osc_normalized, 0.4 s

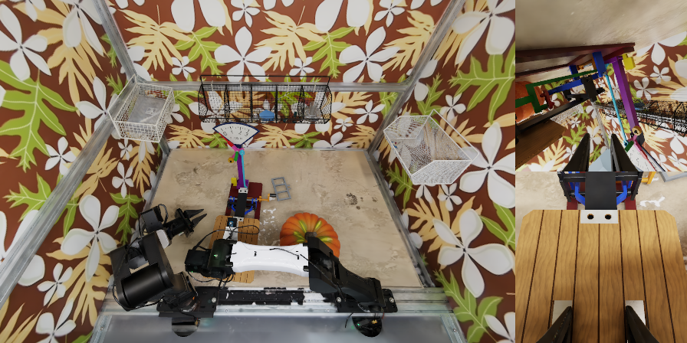R 156 153 116, 61 -5 -79, -11 -99 -2, 48. L 286 286 111, 65 -71 -29, 76 58 28, 19. Camera -118 66 881, 63 0 -78, 0 -100 0

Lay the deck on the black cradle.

[0.024, -0.001, -0.063, -0.003, -0.001, 0.010, 0.90, 0.000, 0.000, 0.000, 0.000, 0.000, 0.000, 0.57]
